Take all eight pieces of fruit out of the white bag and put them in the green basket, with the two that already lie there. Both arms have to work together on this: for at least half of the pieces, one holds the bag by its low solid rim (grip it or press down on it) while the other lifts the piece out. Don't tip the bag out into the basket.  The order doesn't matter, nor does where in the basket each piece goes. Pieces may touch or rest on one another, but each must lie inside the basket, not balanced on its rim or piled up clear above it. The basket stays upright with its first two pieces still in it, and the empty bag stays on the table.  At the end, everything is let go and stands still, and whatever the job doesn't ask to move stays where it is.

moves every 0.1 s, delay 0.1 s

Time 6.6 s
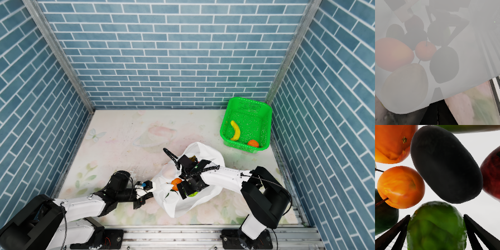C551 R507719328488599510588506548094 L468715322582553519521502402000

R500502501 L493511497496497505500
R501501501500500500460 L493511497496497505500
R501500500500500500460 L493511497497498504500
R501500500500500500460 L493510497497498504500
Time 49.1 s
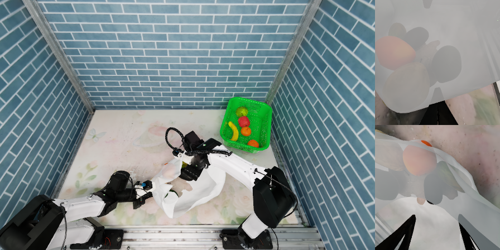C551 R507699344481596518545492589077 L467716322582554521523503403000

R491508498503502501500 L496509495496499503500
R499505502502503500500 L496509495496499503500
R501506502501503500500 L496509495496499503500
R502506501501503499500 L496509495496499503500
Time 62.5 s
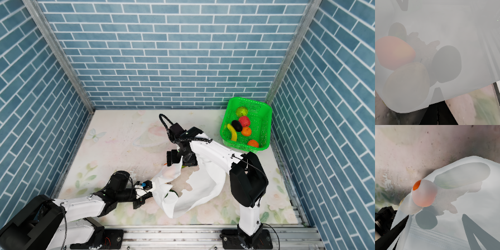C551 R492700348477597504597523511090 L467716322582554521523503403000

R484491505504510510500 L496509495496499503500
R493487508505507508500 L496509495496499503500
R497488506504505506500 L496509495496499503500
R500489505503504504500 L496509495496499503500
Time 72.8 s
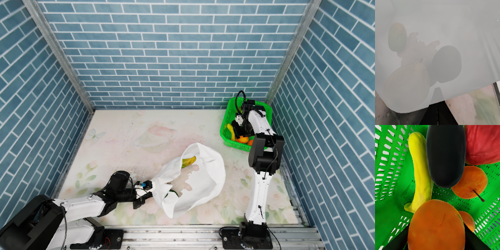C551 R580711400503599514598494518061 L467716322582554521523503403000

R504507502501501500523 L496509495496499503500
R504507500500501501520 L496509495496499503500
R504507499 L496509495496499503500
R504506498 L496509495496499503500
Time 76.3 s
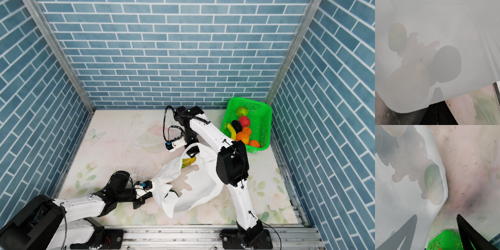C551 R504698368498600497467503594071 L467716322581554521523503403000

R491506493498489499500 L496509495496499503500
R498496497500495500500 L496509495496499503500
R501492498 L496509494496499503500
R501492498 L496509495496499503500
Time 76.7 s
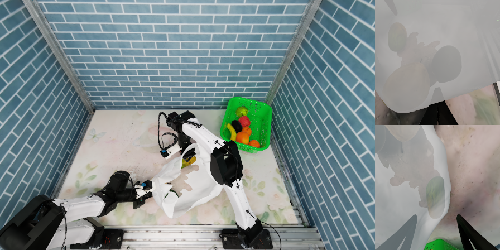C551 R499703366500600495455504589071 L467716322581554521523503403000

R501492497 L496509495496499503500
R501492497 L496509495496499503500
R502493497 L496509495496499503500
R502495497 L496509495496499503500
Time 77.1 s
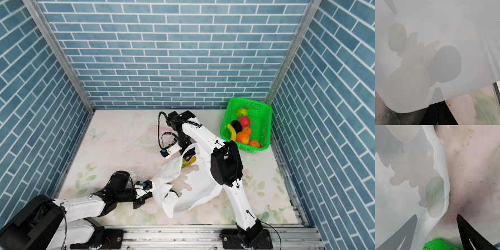C551 R499702366500600495454504589071 L467716322581554521523503403000

R501496498 L496509495496499503500
R500496499 L496509495496499503500
R500496500 L496509495496499503500
R500497501 L496509495496499503500
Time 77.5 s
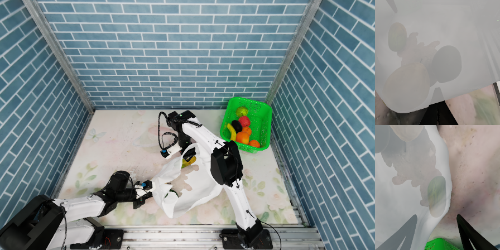C551 R499702366500600494454506589071 L467716322581554521523503403000

R500497501 L496509495496499503500
R500497500 L496509494496499503500
R500497500 L496509495496499503500
R500497500 L496509495496499503500
L496509495496499503500
L496509495496499503500
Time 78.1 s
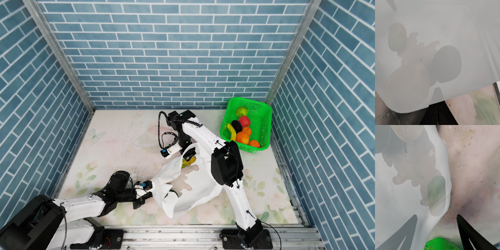C551 R499701366500600495454505589071 L467716322581554521523503403000

L496509495496499503500
L496509495496499503500
L496509495496499503500
L496509495496499503500
L496509495496499503500
R504515500 L496509495496499503500
R507529500500502500500 L496509494496499503500
R507538499 L496509495496499503500
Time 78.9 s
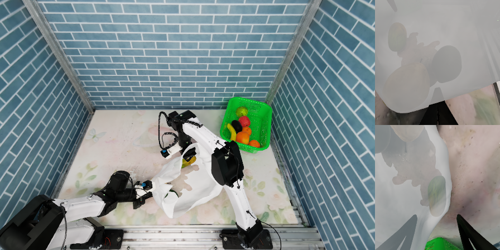C551 R500703365500600494454505589071 L467716322581554521523503403000

R503540504 L496509495496499503500
R498535508503501502500 L496509495496499503500
R496531509504501503500 L496509495496499503500
R495525508504501503500 L496509495496499503500
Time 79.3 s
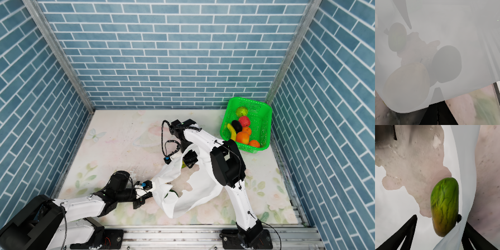C551 R502714363502600492455508589071 L467716322581554521523503403000

R497524505 L496509495496499503500
R497516506 L496509494496499503500
R498511505 L496509494496499503500
R499508504 L496509495496499503500
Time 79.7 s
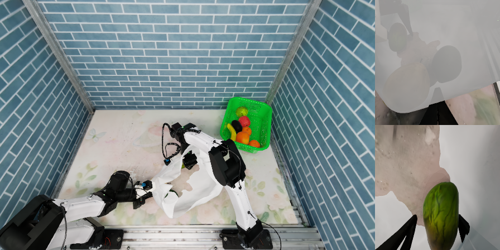C551 R501719364500600495455504589071 L467716322581554521523503403000

R500508501 L496509495496499503500
R501508500 L496509494496499503500
R501508500 L496509494496499503500
R501507500 L496509495495499503500
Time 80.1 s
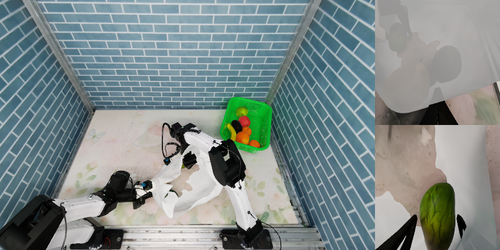C551 R501719365499600496455503589071 L467716322581554521523503403000

R501506500 L496509494496499503500
R502506499498501499460 L496509494496499503500
R501506499498500499460 L496509494496499503500
R501506498498500499460 L496509495496499503500
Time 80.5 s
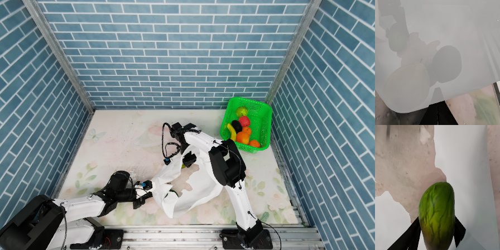C551 R501719365499600496455503589046 L467716322581554521523503403000

R501505499498500499460 L496509494496499503500
R501504499499500499460 L496509494496499503500
R500504499499500499460 L496509495496499503500
R500503499 L496509495496499503500
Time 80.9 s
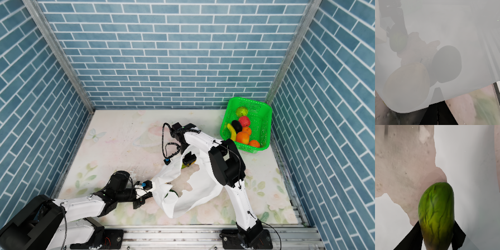C551 R501720365499600496455503589041 L467716322581554521523503403000

R501503499 L496509495496499503500
R501503499 L496509495496499503500
R501503499 L496509494496499503500
R500503499 L496509494496499503500
R500503499 L496509494495499503500
R501503499 L496509494495499503500
R500502499 L496509494495499503500
R501486499 L496509494496499503500
R501470499 L496509494496499503500
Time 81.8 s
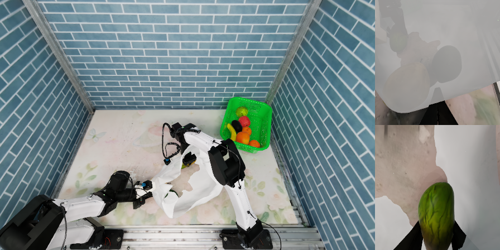C551 R501720365499600495455504589041 L467716322581554521523503403000

R508450503502504500490 L496509494496499503500
R515433507505508501490 L496509495496499503500
R529422514510514502490 L496509494496499503500
R540411518514518503490 L496509494496499503500
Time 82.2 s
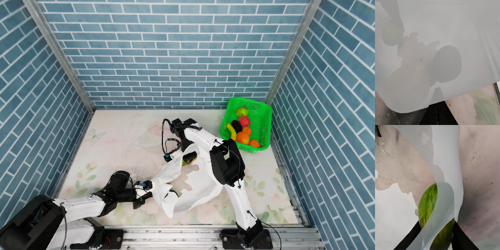C551 R503713367500600494459506591041 L467716322581554521523503403000

R553414525517520503490 L496509494496499503500
R561424530518520503490 L496509494495499503500
R568444533516518502490 L496509494496499503500
R571459534515517502490 L496509495496499503500
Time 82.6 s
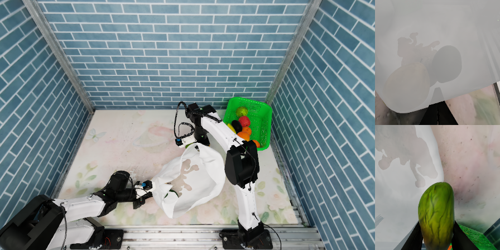C551 R520694375499600505479494598041 L467716322581554521523503403000

R570465537517515502490 L496509494496499503500
R568465539519514502490 L496509494495499503500
R567463540521513502490 L496509494496499503500
R566463542521512501490 L496509494496499503500
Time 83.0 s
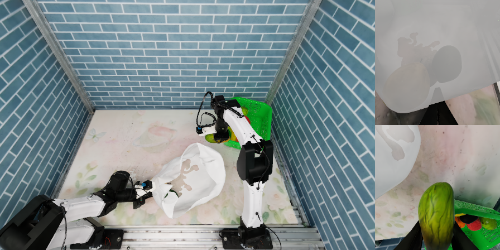C551 R545692385501599512502488599041 L467716322581554521523503403000

R566461544522512501490 L496509494495499503500
R566460548523512501490 L496509495496499503500
R565466548521512500490 L496509494496499503500
R563473547519512500490 L496509494495499503500
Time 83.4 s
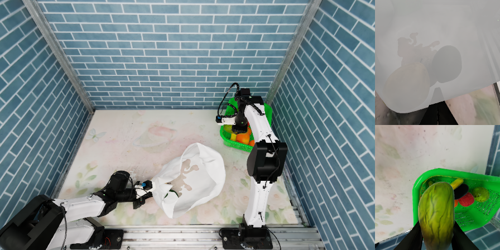C551 R569686396504597526520474594041 L467716322581554521523503403000

R552476540516510500490 L496509494496499503500
R542474534516508500490 L496509495496499503500
R522473524513503500490 L496509494496499503500
R508473515511500500490 L496509494495499503500
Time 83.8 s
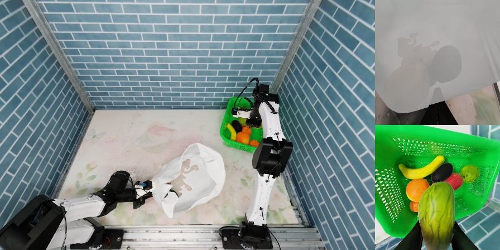C551 R588685406508594533533466588041 L467716322581554521523503403000

R497474511510498500490 L496509494496499503500
R495477507508498500490 L496509495496499503500
R496477507508498499490 L496509494495499503500
R496477507508498499490 L496509494496499503500
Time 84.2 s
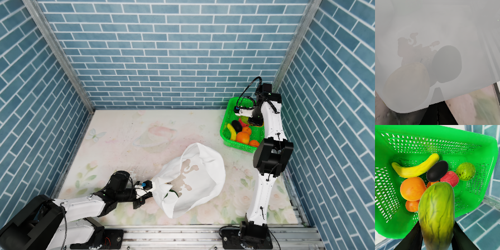C551 R590685407508593535534465587041 L467716322581554521523503403000

R497477507508498499490 L496509494496499503500
R497478507508499499490 L496509495496499503500
R499479505507499499490 L496509495496499503500
R500482503505499499490 L496509494495499503500
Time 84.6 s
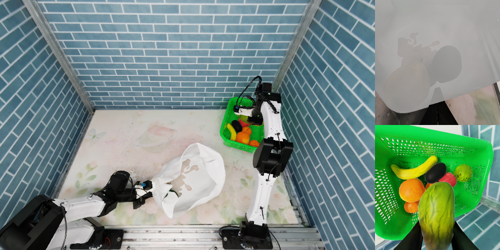C551 R589683408507592538533462586041 L467716322581554521523503403000

R500486501504500499490 L496509494496499503500
R501493500 L496509494496499503500
L496509495496499503500
R500506498 L496509494496499503500
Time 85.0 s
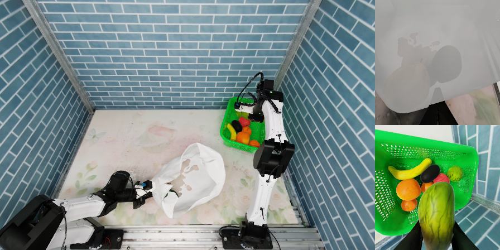C551 R589677409508590543532457584041 L467716322581554521523503403000

R500509498 L496509494496499503500
R500508498 L496509494495499503500
R501504500 L496509494496499503500
R501502501 L496509494496499503500
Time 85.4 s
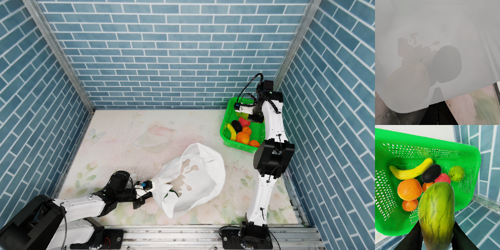C551 R589679409508590542533458585041 L467716322581554521523503403000

L496509494495499503500
L496509494495499503500
L496509494496499503500
L496509494496499503500
L496509494496499503500
L496509494496499503500
R506512502499511504490 L496509495496499503500
R511523503498522509490 L496509494496499503500
R516537504498531514490 L496509494496499503500
R520549505496536517490 L496509495496499503500
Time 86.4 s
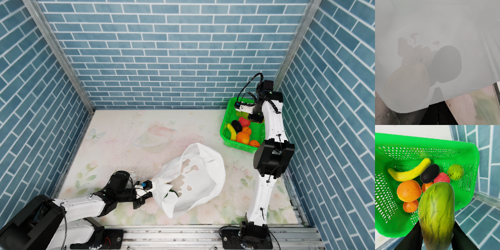C551 R589679410508590542541458581041 L467716322581554521523503403000

R524557503496539518490 L496509494496499503500
R525557504496541519490 L496509494495499503500
R519547501497541519490 L496509495496499503500
R513537501498541519490 L496509494495499503500
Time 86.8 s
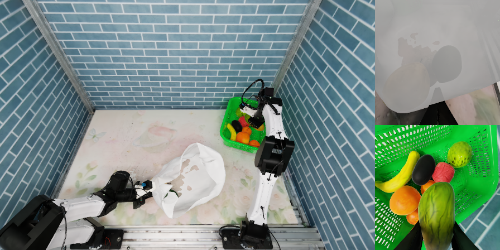C551 R596693410509593536573469562041 L467716322581554521523503403000

R507536498499533516490 L496509494495499503500
R504540496499524512490 L496509494496499503500
R502540496499515509490 L496509494496499503500
R502532498500509506490 L496509494495499503500
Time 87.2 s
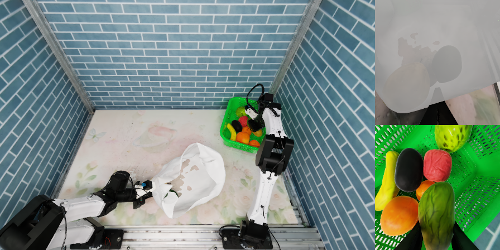C551 R598704409508595531590480538041 L467716322581554521523503403000

R503517503502506504490 L496509494495499503500
R503511503502504503490 L496509494496499503500
R502509501501503503522 L496509494496499503500
R501511498500503503522 L496509494496499503500
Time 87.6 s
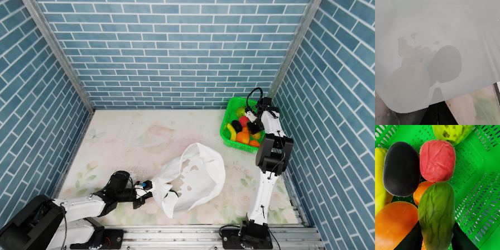C551 R598708410508594532592481534042 L467716322581554521523503403000

R501511496499503503519 L496509494495499503500
R501510495498503503500 L496509494496499503500
R501508496498502503500 L496509494496499503500
R501508496498502503500 L496509494495499503500
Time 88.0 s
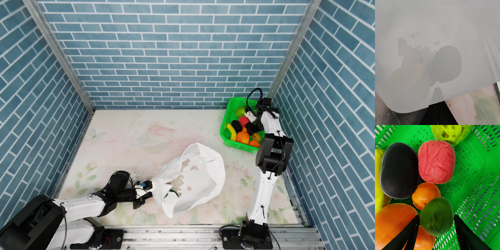C551 R598709410508594533592481533061 L467716322581554521523503403000

R501507496498502502500 L496509494495499503500
R500507496 L496509494496499503500
R499507496 L496509494496499503500
R499506497 L496509494496499503500
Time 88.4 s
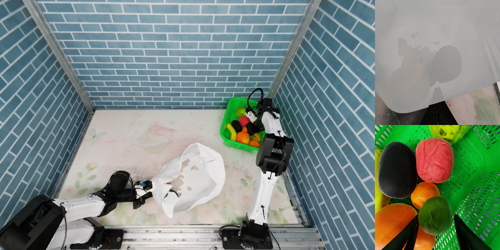C551 R599710410507594533593482531061 L467716322581554521523503403000

R499505498 L496509494496499503500
R499504499 L496509494495499503500
R499504499 L496509494496499503500
R500503499 L496509494496499503500
L496509494496499503500
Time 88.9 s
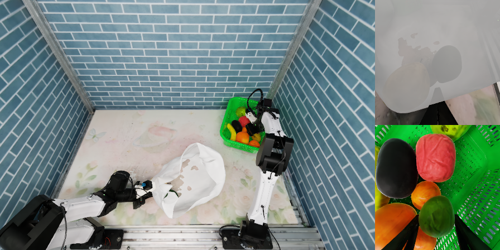C551 R598711409507595532593483531061 L467716322581554521523503403000

L496509494496499503500
L496509494495499503500
L496509494495499503500
R497483495 L499504495496499503500
R493465491 L501500496496499503500
R480446482499496502500 L502495497496499503500
